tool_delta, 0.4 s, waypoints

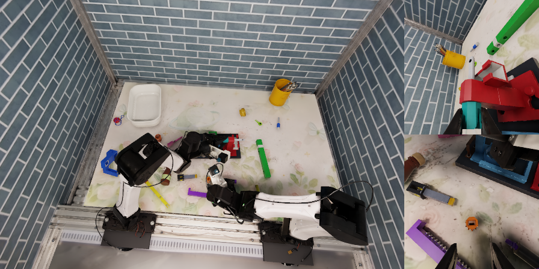R 68 844 262, -33 70 63, 88 -1 47, 39. L 114 815 450, 86 23 46, 1 88 -47, 22. Camera 911, 2 86 51, 100 -2 0

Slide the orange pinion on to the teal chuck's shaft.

R502495527506502498499 L502499502500500500489
